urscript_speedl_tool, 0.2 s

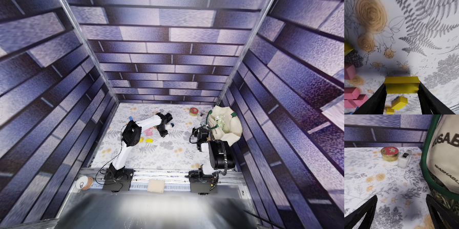R 270 815 489, 19 43 88, 98 -7 -18, 94. L -74 861 459, -2 100 -2, 48 -1 -88, 58. Camera 894, 1 78 63, 100 -2 0

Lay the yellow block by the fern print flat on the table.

speedl(in_tool([0.000, 0.000, 0.000, 0.00, 0.00, 0.00]), a=5) # right
rq_move(0) # right
speedl(in_tool([-0.001, -0.002, 0.019, 0.04, 0.01, 1.66]), a=5) # left
rq_move(207) # left
